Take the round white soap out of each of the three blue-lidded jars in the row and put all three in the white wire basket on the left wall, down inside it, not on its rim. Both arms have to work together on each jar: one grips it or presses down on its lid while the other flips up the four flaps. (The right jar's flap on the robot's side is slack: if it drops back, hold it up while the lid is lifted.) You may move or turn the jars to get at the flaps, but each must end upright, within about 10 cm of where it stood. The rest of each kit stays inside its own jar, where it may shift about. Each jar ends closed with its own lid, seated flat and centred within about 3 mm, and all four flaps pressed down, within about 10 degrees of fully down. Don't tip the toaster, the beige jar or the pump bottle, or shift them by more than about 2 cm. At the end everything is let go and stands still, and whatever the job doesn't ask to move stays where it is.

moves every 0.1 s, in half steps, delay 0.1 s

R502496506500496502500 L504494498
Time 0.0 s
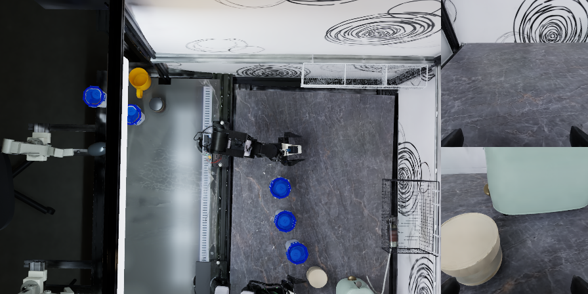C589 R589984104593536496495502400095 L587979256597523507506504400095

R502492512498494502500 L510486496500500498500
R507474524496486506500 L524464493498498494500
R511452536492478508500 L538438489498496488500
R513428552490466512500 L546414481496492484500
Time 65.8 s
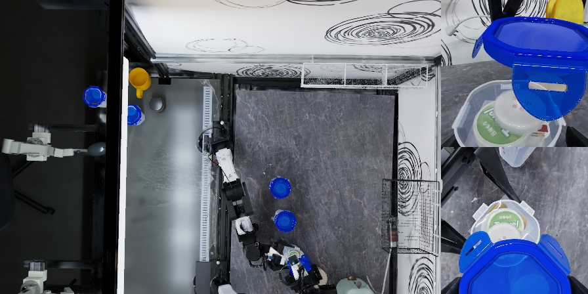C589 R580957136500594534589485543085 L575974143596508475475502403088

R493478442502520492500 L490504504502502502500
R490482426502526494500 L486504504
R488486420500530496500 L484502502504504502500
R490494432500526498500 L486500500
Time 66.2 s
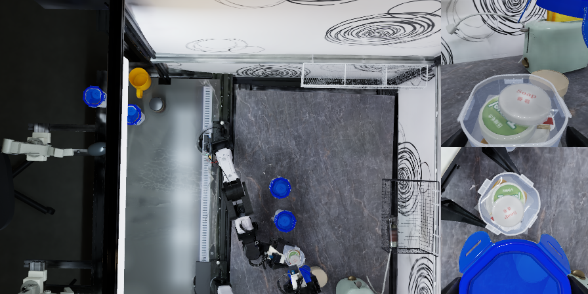C589 R579952124511593534593478530085 L574975144596509475474503403088

R490496432500526498500 L482502500
R490496428500526498500 L474502501504506502500
R490498428500526500500 L472502501504506502500
R490496426500528498500 L462494501504508502500
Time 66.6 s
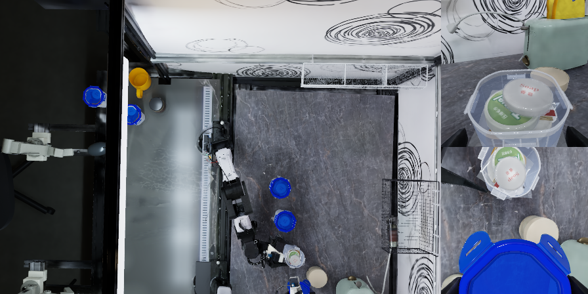C589 R578949113518593532595476518085 L572976145596509474473505404088

R488496426500528500500 L456490501504510502500
R488500436502524500500 L458492501504510502500
R491500450502518500500 L454480499508510506500
R491502464502514502500 L452470497510512510500
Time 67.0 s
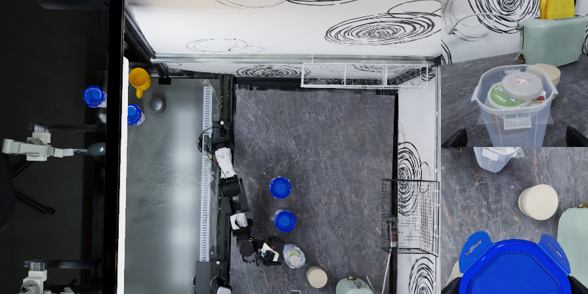C589 R577947100525593528596474502085 L567974146595510470470506405088

R494504482502508502500 L454454497516516516500
R496504494 L458446495523518521500
R498504502 L478456491531520529489
R498506504 L496470484537524537489
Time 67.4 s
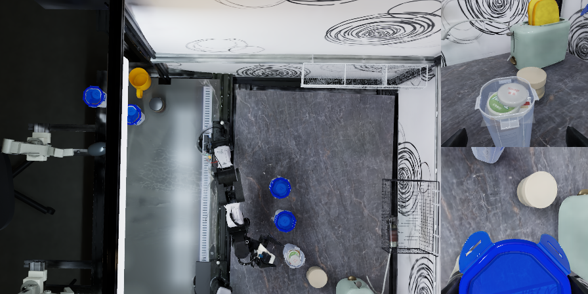C589 R576947096527593526596473498085 L561963146592517464462507408085

R498506504 L511488476539528541487
R498506504 L528506481543528545493
R498506504 L530522485543530547490
R498506504 L526528485543532549493
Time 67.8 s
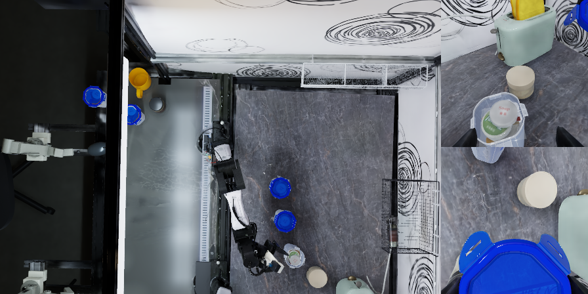C589 R576947096527593526596473498085 L566953141581539456449510415068

R498506504 L516540490543534549484
R498504504 L512554492545534551487
L506570502549536551493
L502574510551536551500
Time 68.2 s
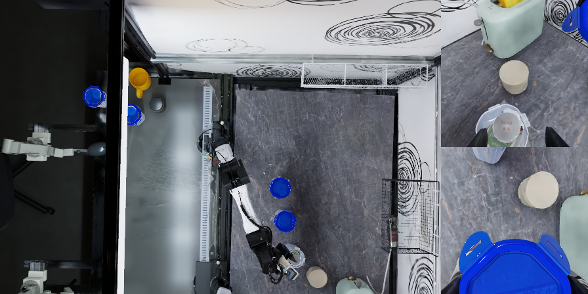C589 R576948096526593527596474498085 L572949139565559452436508423052

L499570524549538549500
L495564530545538545500
L487560528537532537500
L483558524533528531500
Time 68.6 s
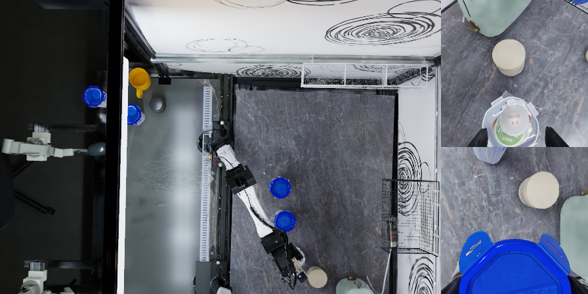C589 R575948096526593527597474497085 L575951142548575454426506433052

L481556521529524527500
L484550518527522525500
L493546520525520523500
L494542516520516517500
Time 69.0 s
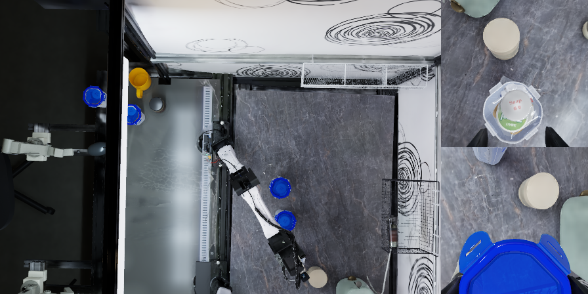C589 R575948096526593527596474497085 L575954145535583457419504441052

L492542518518516518500
L490544518518516518500
L494538510516514514500
L496536506512510512500
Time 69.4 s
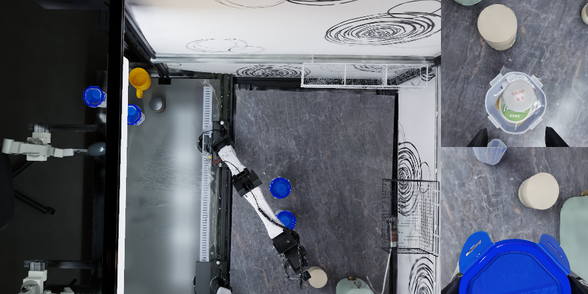C589 R575948096526593527596474497085 L575955147527587460416501446052

L494536504512506508500
L494534502510506508500
L496532500508504506500
L498532498508504506500
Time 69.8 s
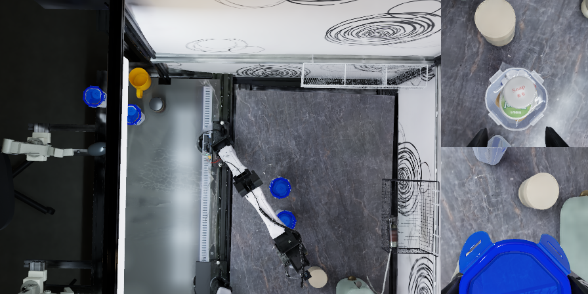C589 R575948096526593527596474497085 L574956148525589461415501448052

L498528498508502504500
L500518500506502504500
L498504502
L500494500
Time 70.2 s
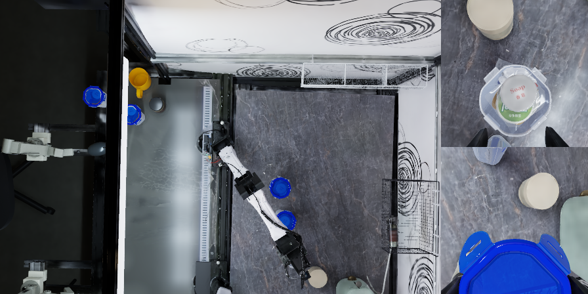C589 R575948096526593527596474497085 L574960148522591465414501449052

L500494500
L500496500
hold
hold
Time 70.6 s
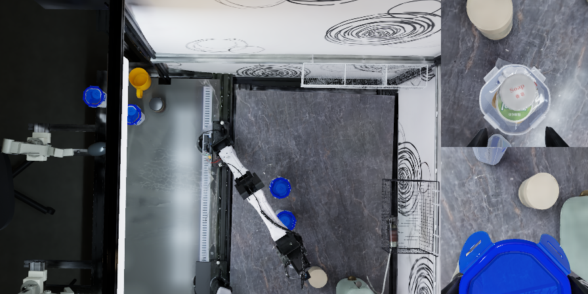C589 R575948096526593527596474497085 L574960148522591464414501449052

L502500498496502498500
L504502496494504496500
L506502490488510492500
L510488486482514488500
L512466484476516485500
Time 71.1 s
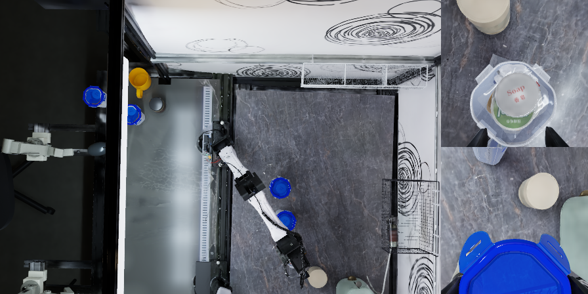C589 R575948096526593527596474497085 L574966148519592465413500451052

L513454480474514483500
L512458482480510487500
L508462484484506490500
L506466490488504492500
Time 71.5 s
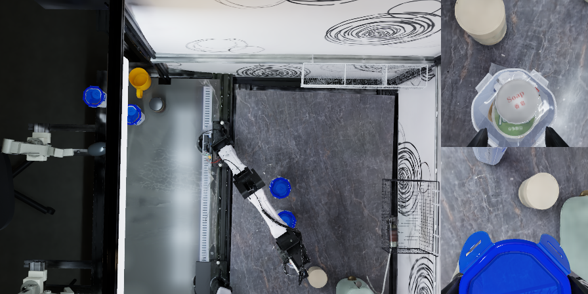C589 R575948096526593527596474497085 L575965146521588457410501457052

L504468494490502494500
L502470498492500494500
L502472500494500496500
L500474500494500496500
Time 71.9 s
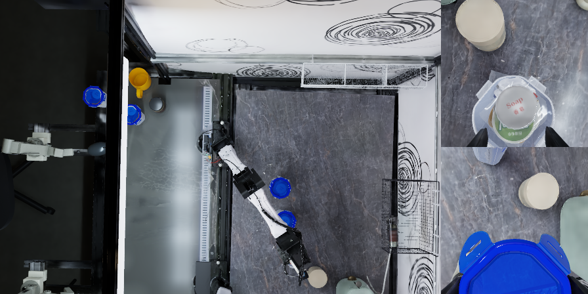C589 R576948096526593527597474497085 L575964145521587455409501458052

L500480500
L500488500
hold
L500506500
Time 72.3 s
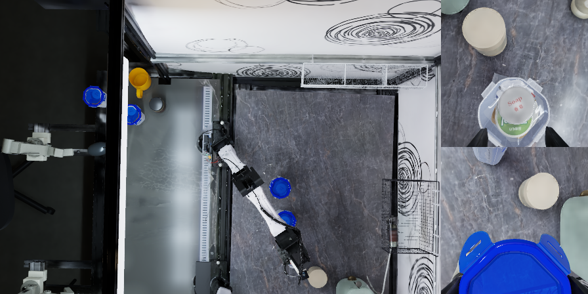C589 R576948096526593527597474497085 L575960145523585453409501458052

L500508500
L500508500
L500508500
L500508500
L500508500
L500508500
L500508500
L500506500
L502510498
L502512496
L502518488
L503524480502502502500
L505530476
L507530472
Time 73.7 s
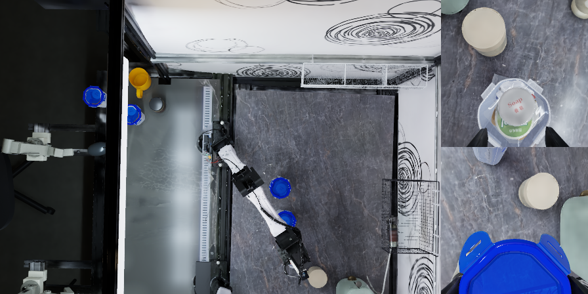C589 R576948096526593527597474497085 L576961145523585453409501458052

L503526478502502502500
L501518480
L500516484502502500500
L498518486
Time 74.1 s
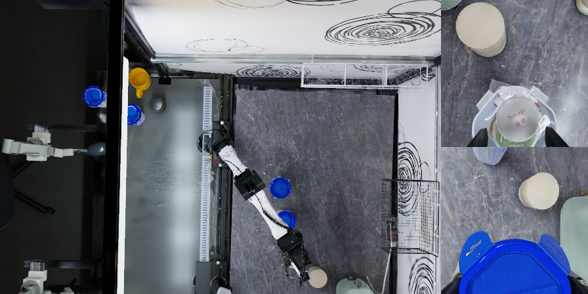C589 R576948096526593527597474497085 L577965143522586454409500458052

L498520486502502502500
L498522488
L498522486504502502500
L500520484
